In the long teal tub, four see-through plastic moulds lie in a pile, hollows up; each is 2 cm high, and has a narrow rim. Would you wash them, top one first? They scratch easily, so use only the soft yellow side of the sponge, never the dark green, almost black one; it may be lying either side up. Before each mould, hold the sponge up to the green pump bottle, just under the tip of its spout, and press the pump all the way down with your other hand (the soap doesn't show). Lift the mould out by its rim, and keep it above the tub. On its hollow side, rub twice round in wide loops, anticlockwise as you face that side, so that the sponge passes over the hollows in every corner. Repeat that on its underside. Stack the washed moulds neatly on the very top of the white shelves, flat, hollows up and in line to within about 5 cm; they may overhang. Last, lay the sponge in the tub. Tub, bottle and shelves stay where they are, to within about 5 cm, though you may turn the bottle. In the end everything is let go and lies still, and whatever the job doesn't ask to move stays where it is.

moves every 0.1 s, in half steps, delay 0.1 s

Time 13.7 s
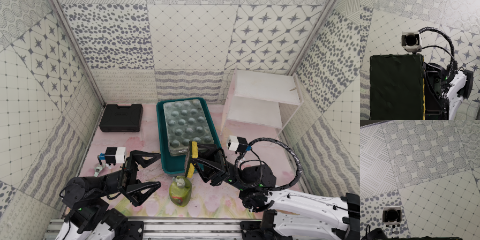C550 R510606312419444518502529596053 L488613302593467516508476403093

R507448479508490518500 L503508505500500498500
R507450479508490518500 L503506505
R507452481506490518500 L503506505500500498500
R507458481505490515500 L503508507
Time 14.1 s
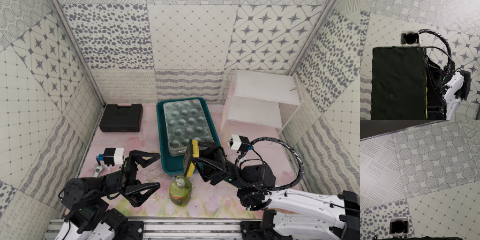C550 R510602311422439514498525597053 L488611302593466515508478403093

R506466483504492511500 L504510507
R506470485502492509500 L504514509
R504472484502494509500 L506516510
R505472487502494509500 L506516510
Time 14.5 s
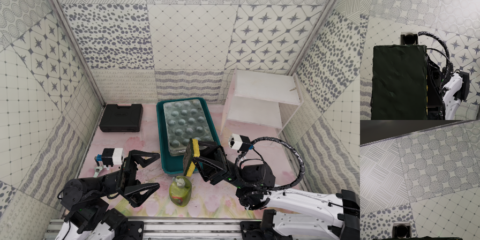C550 R510601310424437513496524597053 L487611301592464515507479402093

R505472487502494509500 L506516510
R504478491501496506500 L504512509
R501488494 L503506507
L501504504
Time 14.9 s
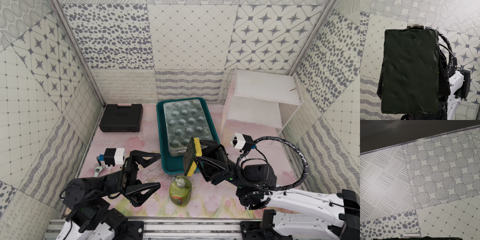C550 R511598309426434511494523597053 L488612302592465515507478403093

hold
hold
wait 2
L518494504
L533488508
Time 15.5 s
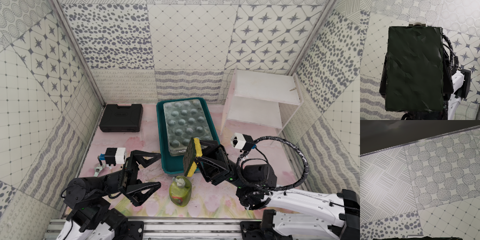C550 R511597308426434511493523597053 L488613302593465515507477403093

L552480516
L553468527504490499500
L551460528507486496500
L543458527509484496500
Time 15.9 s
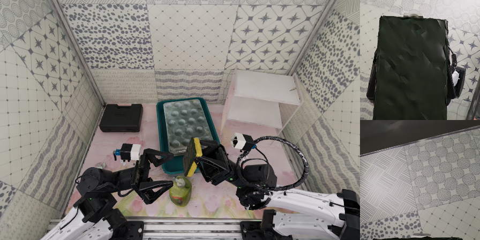C550 R511597308426434511493523597053 L498613304594468510502474404093

L526458521510486494500
L515452514512486491500
L510450509512490491500
L510452502512492491500
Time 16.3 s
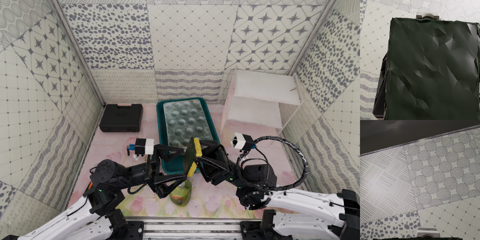C550 R511597308426434511493524597053 L505612307594470514506473404093

L510454502511494490500
L500460500510494492500
L498460500510496492500
L499458498511496490500
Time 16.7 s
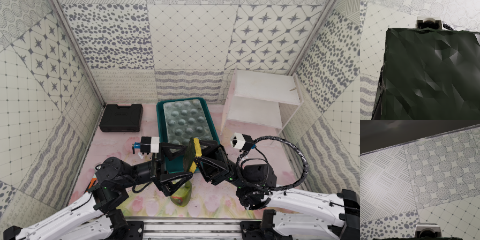C550 R511598308425434511493524597053 L508610308594469515507474404093

L503458497508496492500
L507460496508498492500
L501460496508496492500
L495462497508496492500
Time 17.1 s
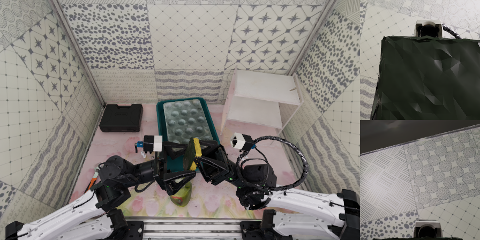C550 R511598308425434511493524597053 L510609308594469515507474404093

L489464495510496492500
L487464495510498492500
L487464495510498492500
L487464493508498492500
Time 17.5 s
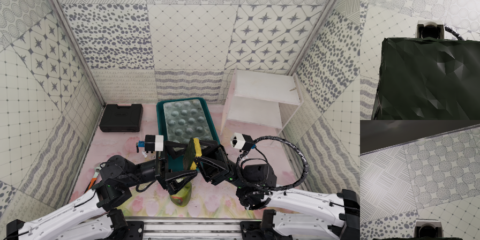C550 R511598308425434511493524597053 L511609309594469516507474404093

L491470494508498494500
L495482497505498495500
L498494500
hold
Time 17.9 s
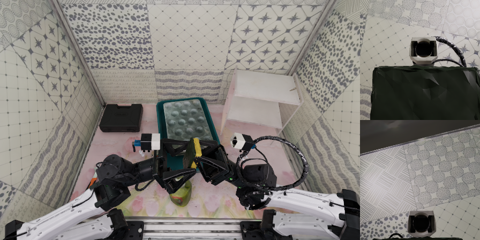C550 R511598308425434511493524597053 L510605308593465515508478403093

hold
hold
hold
L500502500498500501460
L500502500500500502460
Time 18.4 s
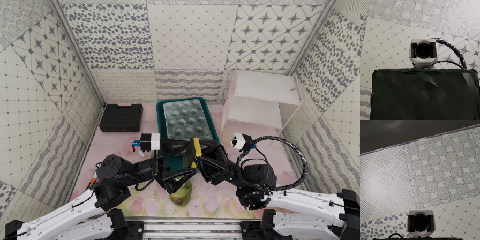C550 R511598308425434511493524597053 L510605308592465515508478403084

L502504500500502502472
L501504502498500501491
L500502502498500501494
hold
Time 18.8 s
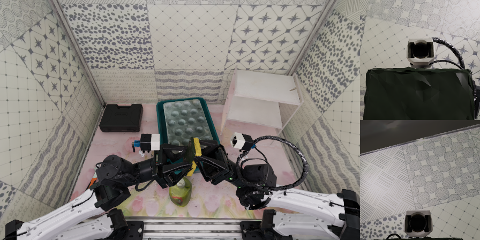C550 R511598309426434511493524597053 L510605308592465515507478403051

hold
hold
R500500498502498500532 L502504500498500501506
R499500498502498500532
R500500498502500500517
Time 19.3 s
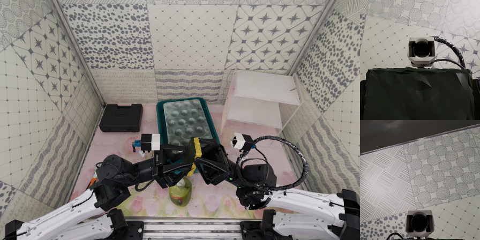C550 R511598308425434510493523597076 L510605308593466515507478403051

hold
hold
hold
R512508501
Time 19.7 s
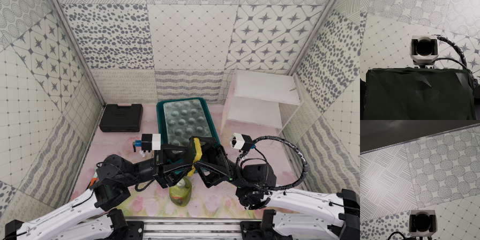C550 R510598308425434510492523597084 L510606308593466516508477403051

R523520499
R536536496
R546548495
R553550492
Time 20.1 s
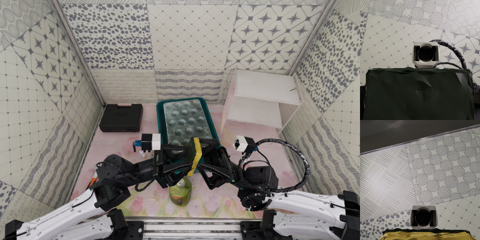C550 R514600308425434510493523597084 L510606308593466516508477403051

R556550491
R536548488503502495500 L498506500505502505500
R513544489509508488500 L496514499507504514500
R493548488518514477500 L494528501509506525500
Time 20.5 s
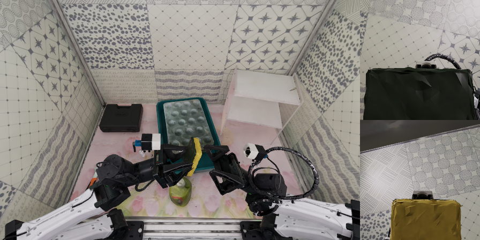C550 R521606306426434510494522597084 L510606308593467516508477403051

R481562492524520469500 L494540501510506535500
R475576494528524461500 L492552500513508542500
R468584495530526458500 L492562500512508546500
R466586496531526454460 L489572504511508548500
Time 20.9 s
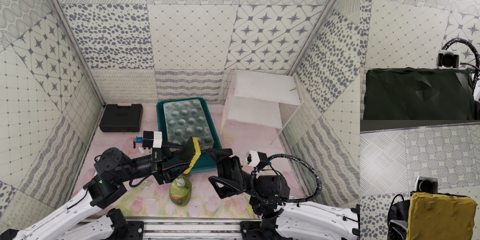C550 R521611305421440509505509599084 L508609311597479516512483402051

R466588498533528454460 L487578503509510549500
R469588501533528454460 L482578506509510547500
R469592503533528454460 L480576506509510547500
R471590508533528454470 L480580508507510547500
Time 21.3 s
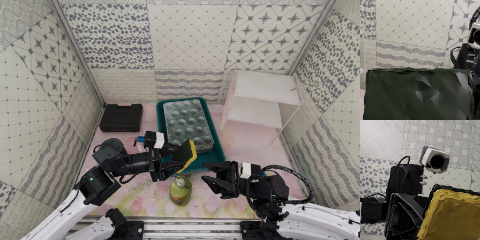C550 R518618303413452509516490598026 L505616314599498516516492402051

R473588510533528454491 L478582507506510545500
R476586513533528454500 L472580506506512543500
R478584513535528455500 L470574503507512541500
R482578514535528457500 L469568501505514538500
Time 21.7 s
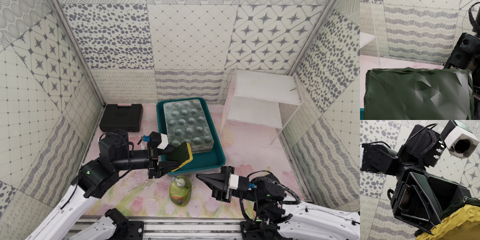C550 R514628303406467512523470593002 L501626318597518517518499402051

R486572515537528457500 L467566498504516536500
R490564518536526459500 L466566496504516534500
R492558519538526460500 L466564494502518533500
R493552519540524462500 L467562492501520531500
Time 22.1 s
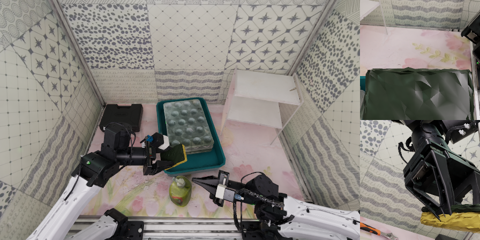C550 R512638304403484518524450583002 L496635323592536517516505401051

R493550519540524462500 L467558492501520529500
R497550522538524460500 L468554488500522527500
R497548522538522460500 L468554486500524527500
R499546522538522460500 L470556489498524526500
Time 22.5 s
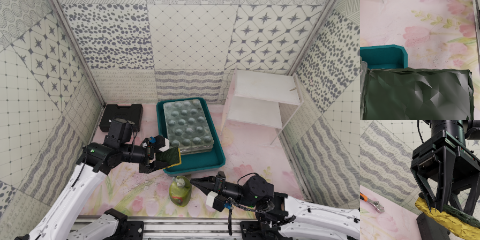C550 R511644306403496525520431570002 L492643326586550513510508401051

R501550523539522458500 L468558488498524526500
R503550521539520456500 L468560488496524526500
R505546524539520458500 L466560488496526526500
R507544524539520458500 L466562488494528525500
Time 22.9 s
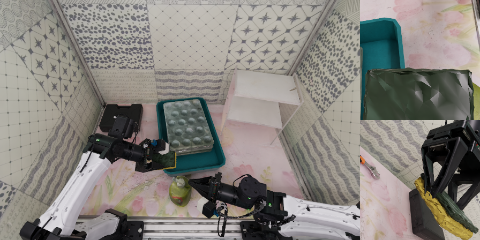C550 R510651308406511533510417555002 L487652327579561506500510400051

R509540525539520458500 L466564488494528525500
R511538525539518458500 L468566486492530527500
R512536526538518460500 L469564484492530525500
R511526521530514470500 L476546482492524519500
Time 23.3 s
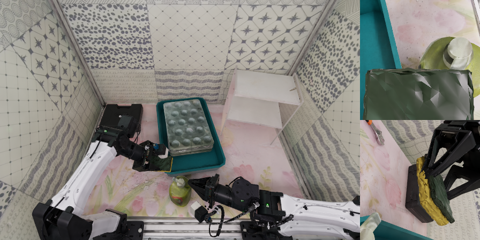C550 R510657310412522542495408539002 L483662329570572497487509401051

R512520519525514473500 L478540480492520515500
R510514517522512478500 L480536479490518514500
R509510514521510480500 L482538479487516513500
R507510512518510484500 L485536478485514511500
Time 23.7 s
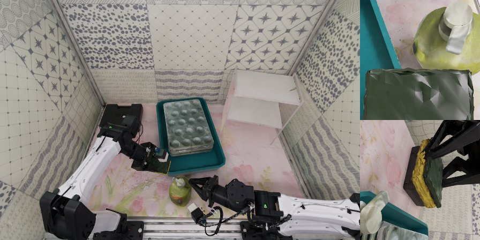C550 R511661312417528549485405528002 L480668330562578493477509403051

R508508510514508485500 L485532476486512509500
R506506510513508489500 L488528473486510507500
R506502510511506490500 L488528471484510507500
R506504508511506490500 L488532471482508508500
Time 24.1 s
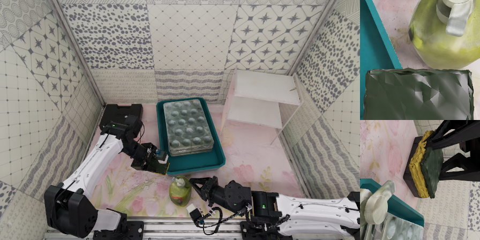C550 R512663313421530553479405522002 L479671331558581491472509404051

R506502508511506490500 L490532471480508508500
R505502505510506492500 L490530471480508506500
R505500505508504494500 L493524470481506504500
R503498505505504495500 L495518468483506502500
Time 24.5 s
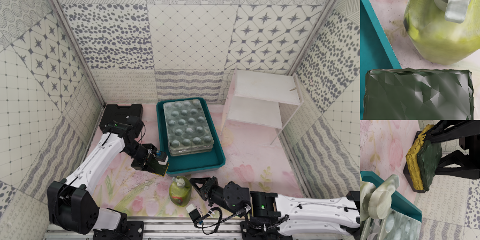C550 R512664314423531555475405519002 L478674332555583489469507405051

R503498503 L495514468483504502500
R503496503 L497514469482504500500
R503498503 L498512467482502500500
R501498502 L498512467482502500500
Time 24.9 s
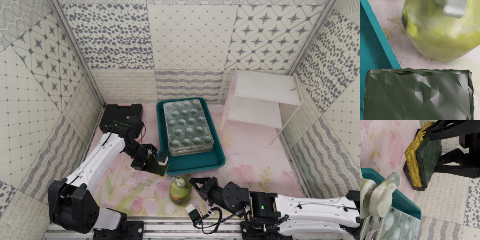C550 R512664314424531556474405518002 L478675332554583488468507405051

L499508471484502500500
L501504480488502497500
L503500486493502496500
L504498491495500497500
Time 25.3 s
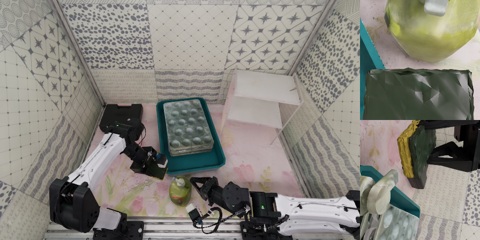C550 R512663314424531557474405518002 L477676328553583483467501406051

L503496497
hold
hold
hold
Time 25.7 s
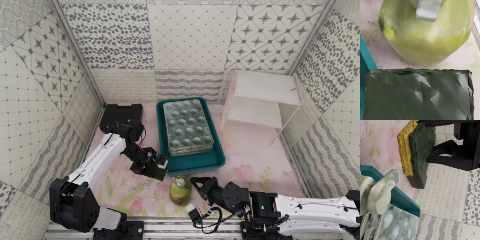C550 R512664314424531557474405518002 L477676327554582481467500406051

hold
hold
R491500502 L504510499
R483500504 L510518494
R470500507 L519532488
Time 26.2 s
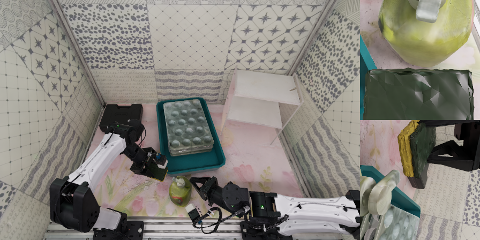C550 R512664315425532557473405518002 L477677327554582480467499406051

R462494512 L526536488
R456492514500500508500 L534528487509500498500
R454494514500498510500 L539518493511498496500
R458498513502498511500 L544506498511496496500
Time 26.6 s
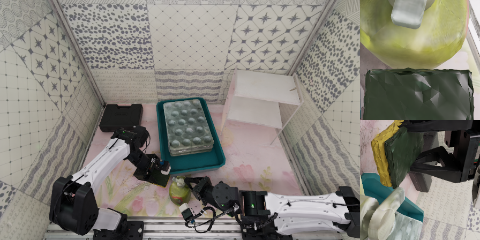C550 R506667315426535557470406518002 L480683323552582477466495406051

R462498514502500511500 L543498500509496496500
R471504510502500511500 L532494505509496498500
R482510508502500511500 L519494508507496497500
R490522508500500510500 L510494509507496497500
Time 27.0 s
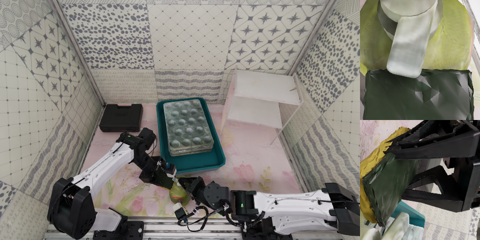C550 R501670317426535557470406518002 L485684321553582478467496406051

R496538507500500508500 L508496508509498498500
R498552508 L506496508509498498500
R499550506 L506496508509500498500
R501540504 L505496505507500497500
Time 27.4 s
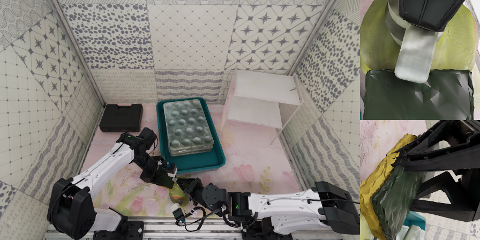C550 R499673317425531558474405517002 L486684322553582479468497405051

R505550503 L503498503
R510556502497498493500
R512562503496498491500
R514568501497498487500
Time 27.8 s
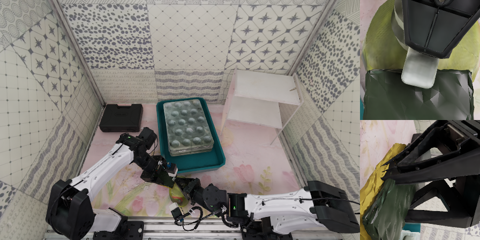C550 R498673318423525558480403516002 L487683323554582481468500405051

R514574501495498485500
R515572499495498485500
R517570498494496482500 L494500501
R519570498494496482500 L491500502
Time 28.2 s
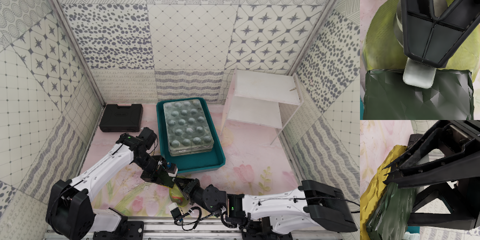C550 R497675318422523559483403515002 L487683323554582482468500405051

R519568498494496480500 L491500502
R519568498494498480500 L494500499
R519568498495498478500 L494500499
R519568498495498478500 L494500499
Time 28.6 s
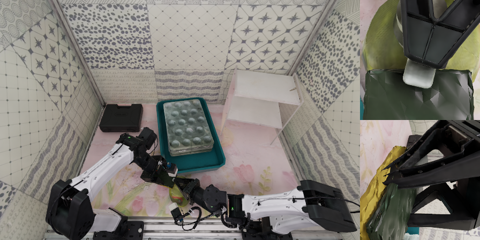C550 R497675318422522558483403515002 L487683323554582482468500405051

R519568498493498478500 L494500499
R519564498494498480500 L496500499
R517556498494500480505
R517556498494500480505
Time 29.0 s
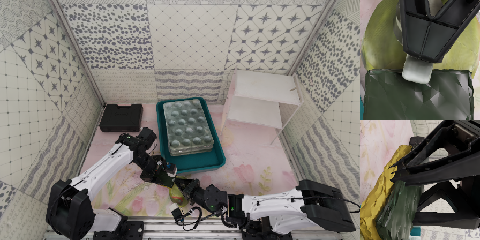C550 R497676318421522557483403515001 L486683323554582481467500405051

R515554499494500480505
R515554499494500480500
R516554500494500480500 L495500503
R517556498495500478500 L491500504
R517540498495502478500 L488500505
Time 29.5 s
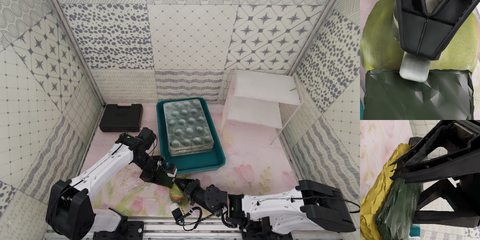C550 R497676318421522557484402515001 L486683322554582481467500405051

R515524499495502478500 L488500505
R515500499494502480500 L488500507
R515474499496502483500 L486500507
R515450497497502487500 L484500508
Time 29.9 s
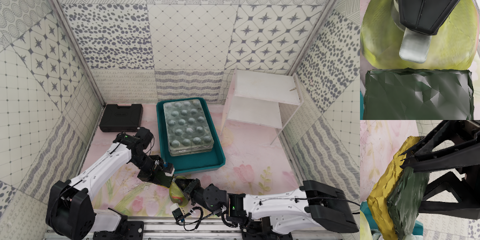C550 R498676318422527557478404516002 L483683323554582481468500405051

R515426495497502493500 L481500510
R533424502497506497500 L470490515502494499500
R551430512494512501500 L458482521504486499500
R550428541492524506500 L465464516511474498500
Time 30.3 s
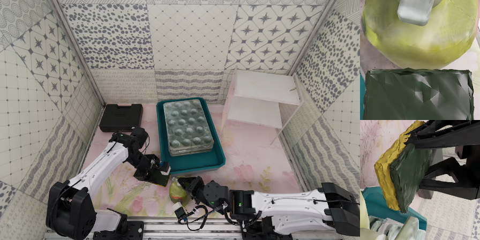C550 R502672317425536556469407519002 L479683325554582483471499404051

R542428567493534513500 L479446509516464500500
R531436585492538515500 L494436501519456498500
R524444588492538515500 L499438498515448497500
R519450585494534515527 L504446499512444495500
